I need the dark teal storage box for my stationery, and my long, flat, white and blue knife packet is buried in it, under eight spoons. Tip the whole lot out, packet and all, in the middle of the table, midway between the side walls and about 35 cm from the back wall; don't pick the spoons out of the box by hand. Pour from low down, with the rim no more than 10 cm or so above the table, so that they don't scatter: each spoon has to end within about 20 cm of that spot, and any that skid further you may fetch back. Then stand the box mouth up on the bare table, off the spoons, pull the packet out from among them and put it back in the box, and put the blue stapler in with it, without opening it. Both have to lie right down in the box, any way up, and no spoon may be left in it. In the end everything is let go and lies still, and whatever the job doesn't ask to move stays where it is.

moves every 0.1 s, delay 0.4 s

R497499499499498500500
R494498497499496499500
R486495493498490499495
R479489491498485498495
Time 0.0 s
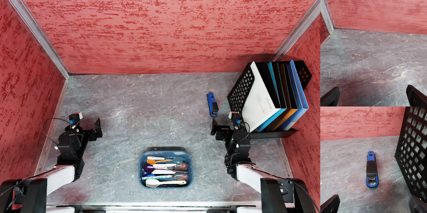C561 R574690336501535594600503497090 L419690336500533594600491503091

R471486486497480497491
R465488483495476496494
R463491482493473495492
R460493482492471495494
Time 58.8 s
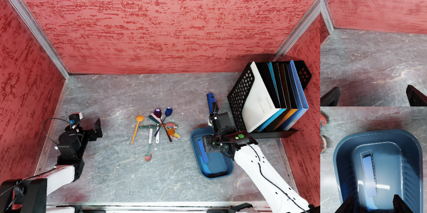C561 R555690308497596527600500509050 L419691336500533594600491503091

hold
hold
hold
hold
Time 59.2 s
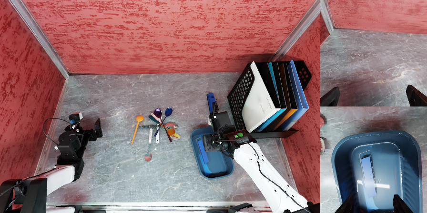C561 R555690308498597526600500507050 L419691336500533594600491503091

R502500506500500500505
R503501511500500500505
R506501525
R508502535
R505501530
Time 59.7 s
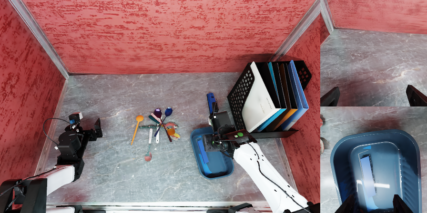C561 R556690309499597526600500506052 L419691336500533594600491503091

R504500532501497501500
R504500534501496501500
R506500541501496502500
R508503541500496502505
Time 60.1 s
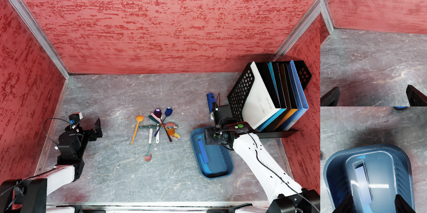C561 R560691318501597525600498502055 L419691336500533594600491503091

R506503540500496502505
R505502540500496502500
R505502539500496502500
R505503538499496502500
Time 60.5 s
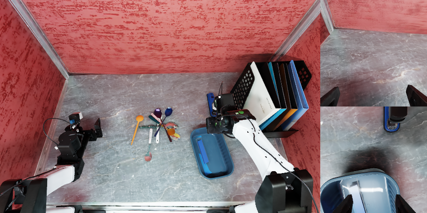C561 R563691330502597525600498502057 L419691336500533594600491503091

R505504534498496502500
R502505522498496502500
R500505516497496502500
R499505512497496502500
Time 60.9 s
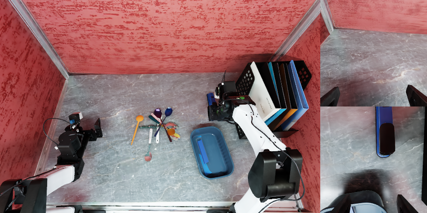C561 R567691345502596527600497501059 L419691336500533594600491503091

R499504515498496502500
R499505512498496502500
R499506509498496502500
R498505507498496503500
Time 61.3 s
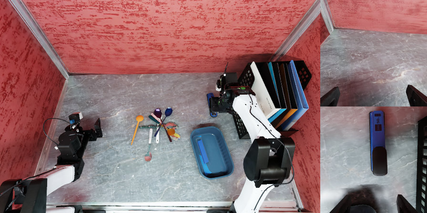C561 R570692355502596527600497502059 L419691336500533594600491503091

R497505506498497503500
R497505506498497503500
R497505506498497502500
R497505505498497502500
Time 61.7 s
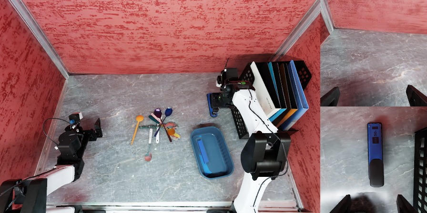C561 R571692358502596527600497503059 L419691336500533594600491503091

R496506502498497502500
R496506500498497502500
R496505498498497502500
R496505499498497502500
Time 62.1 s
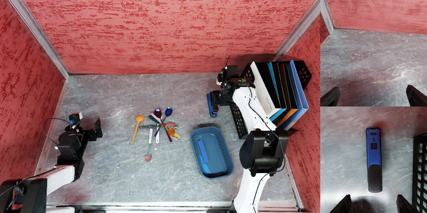C561 R572692361502596527600497502059 L419691336500533594600491503091

R496505499499497502500
R496505499499497502500
R496505499499497502500
R497505499
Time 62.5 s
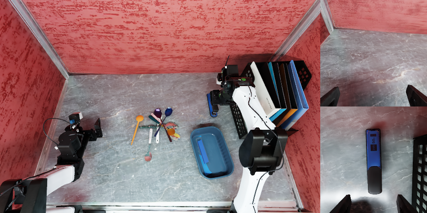C561 R572692361502596526600497503059 L419691336500533594600491503091

R498504499
R499503499
hold
hold
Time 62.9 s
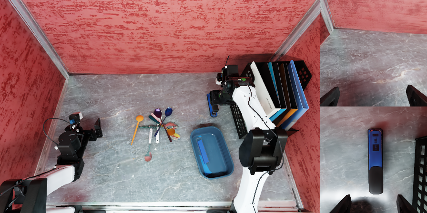C561 R571693361500597526600499505059 L419691336500533594600491503091

hold
hold
hold
hold
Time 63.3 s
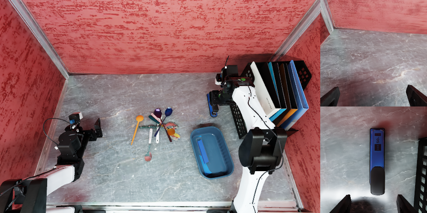C561 R571693361499597526600499506059 L419691336500533594600491503091

hold
R501504503
R502508506
R504520510500501500500
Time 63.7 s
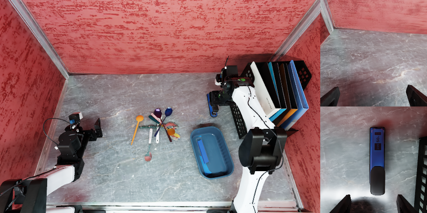C561 R571694361499597526600499506059 L419691336500533594600491503091

R504530514
R503534515
R501533513
R500524510
R499518509
R499514508
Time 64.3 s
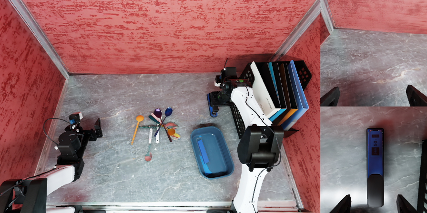C561 R572702364499597524600499505059 L419691336500533594600491503091

R499514507
R499512504
R499511503
R499510502
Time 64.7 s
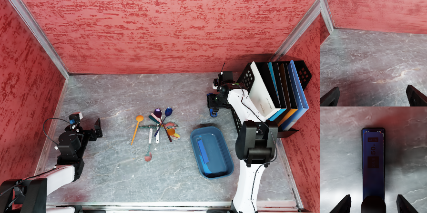C561 R572709366499597525600499505059 L419691336500533594600491503091

R499510502
R499511501
R499511500
R499510500
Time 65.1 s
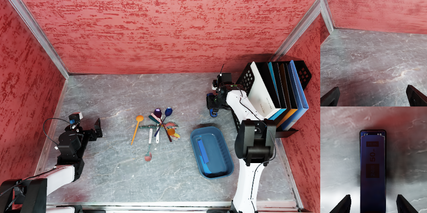C561 R572712367499597526600499505059 L419691336500533594600491503091

R499507501
R499504501
R499503501
R499502500
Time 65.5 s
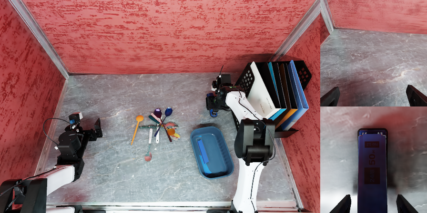C561 R572715367500597525600499505059 L419691336500533594600491503091

R499502500
R499503500
R499502499
hold
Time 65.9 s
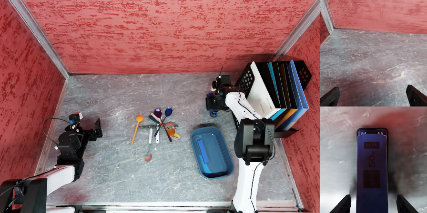C561 R572715367499597526600499505059 L419691336500533594600491503091

hold
R499501500500501500460
R499501500500501500460
R499501500499501500474
R500501499499501499480
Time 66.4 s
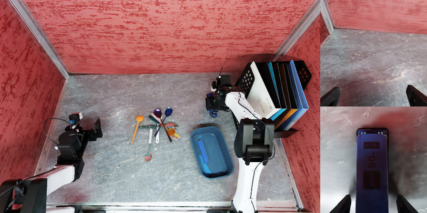C561 R572716367499597526600499505059 L419691336500533594600491503091

R501501499499501499480
R501501499499501500480
hold
hold
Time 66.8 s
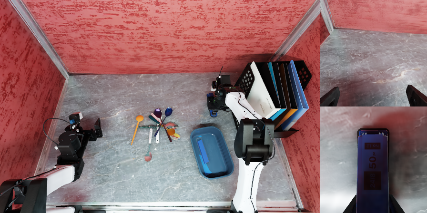C561 R572716367499597526600500505036 L419691336500533594600491503091

hold
hold
R500496499
R500490499
R500473498
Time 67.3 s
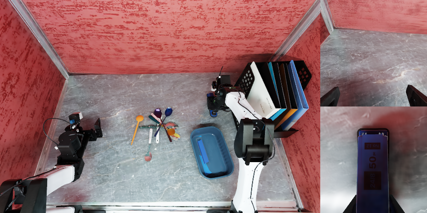C561 R572716367499597526600500504036 L419691336500533594600491503091

R500457497
R500436497501499499490
R500419501505498500490
R499418493506497500490
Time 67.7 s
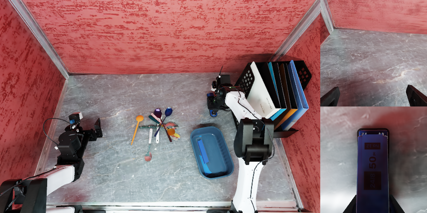C561 R572715367499597524600500504036 L419691336500533594600491503091

R498422481506496500490
R497437466506496499490
R496449460507495499490
R496461459508495500490
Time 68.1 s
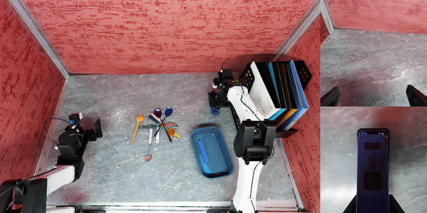C561 R572704366499598520600500503036 L419691336500533594600491503091

R494468466510494500490
R492472471513493500490
R490473471514493500490
R491471486514494500490
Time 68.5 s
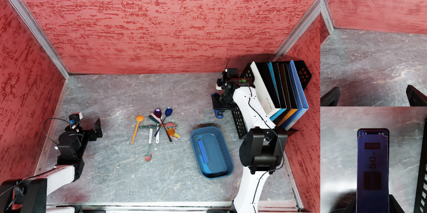C561 R572695348499599514600500504036 L419691336500533594600491503091

R491471487514494501490
R492474484514494501490
R492479470512493501490
R492476480511494501490
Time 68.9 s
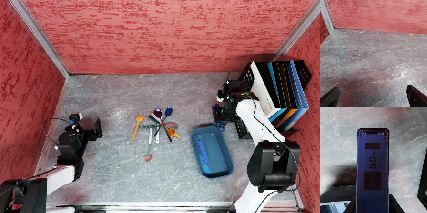C561 R570695336499599513600500506036 L419691336500533594600491503091

R491475483513494501490
R490478481513494501490
R490483468511493501490
R492481479510494501490
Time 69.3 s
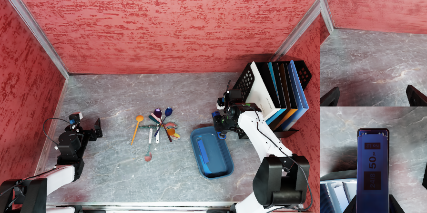C561 R569695325499599515600500509036 L419691336500533594600491503091

R493481485511495501490
R493483487511495501490
R493486482509495501490
R493485484509495501490
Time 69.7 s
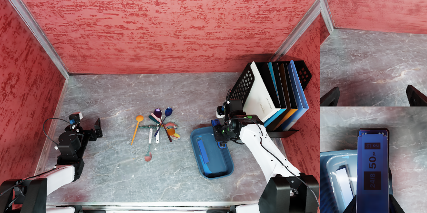C561 R568694315498599517599500512036 L419691336500533594600491503091

R494484490510496501490
R495486493509496501490
R495487495508496501490
R496487496508497501490
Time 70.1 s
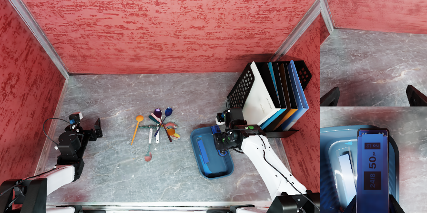C561 R566694308498598518599500514036 L419691336500533594600491503091

R495487495508497501490
R496487495508497501490
R496487495508497501490
R496487497508497501490
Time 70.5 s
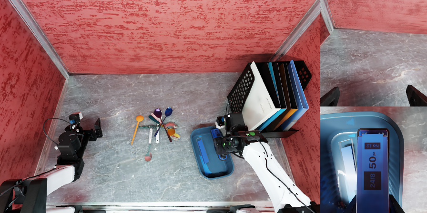C561 R566694305498598518599500515036 L419691336500533594600491503091

R496488500508497501490
R497487502508497501490
R497487504508498501490
R497487504508498501490
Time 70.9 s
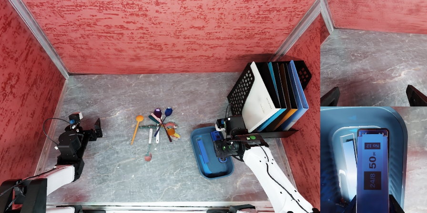C561 R565694302497598519599500516036 L419691336500533594600491503091

R497487504508498501490
R497489504507498501490
R498493504505498501490
R499497504
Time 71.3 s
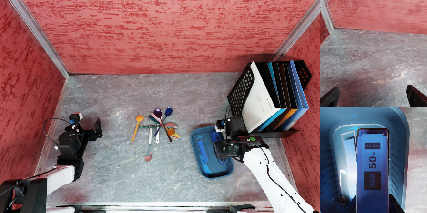C561 R565694302497598519599500517036 L419691336500533594600491503091

R499500503
R499500502
hold
hold
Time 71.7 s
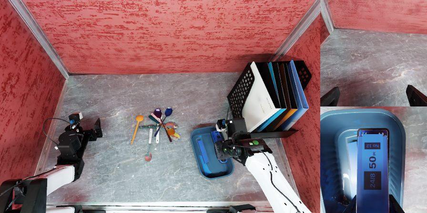C561 R565691302496597525598499517036 L419691336500533594600491503091

hold
hold
R500505499
R500509498
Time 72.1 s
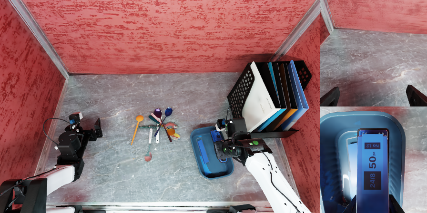C561 R565691303496597526598499518036 L419691336500533594600491503091

R499521496
R499529495
R498534497
R498531501
R497524506503501500490
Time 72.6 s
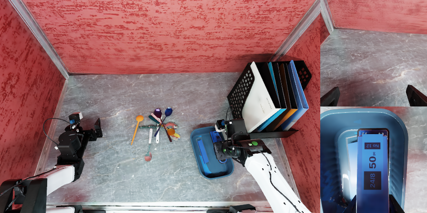C561 R565695301496597524598499519036 L419691336500533594600491503091

R498520508503502500490
R498518508502502500490
R500516507
R500515505
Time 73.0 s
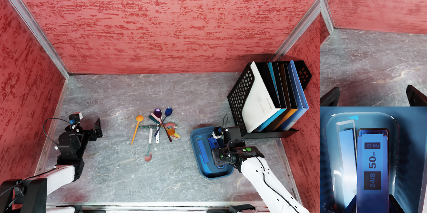C561 R564705298496597523598499520036 L419691336500533594600491503091

R500510504
R500509503
R500509502
R500512501
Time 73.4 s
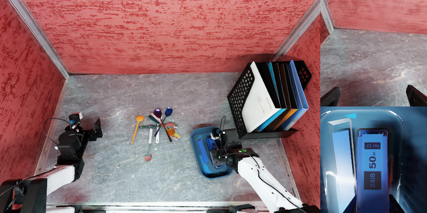C561 R564709300496597525598499520036 L419691336500533594600491503091

R501511499
R501510500
R501508501
R501507501
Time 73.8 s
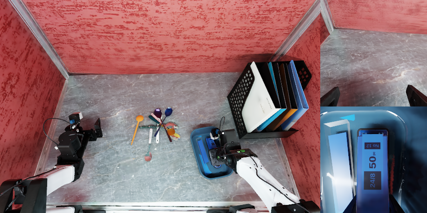C561 R564712300495596526598499520036 L419691336500533594600491503091

R501505500
R501504499
R501504499
R501504499
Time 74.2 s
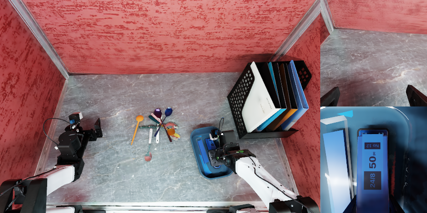C561 R564713301495596526598499520036 L419691336500533594600491503091

R501503499
R501502499
hold
hold
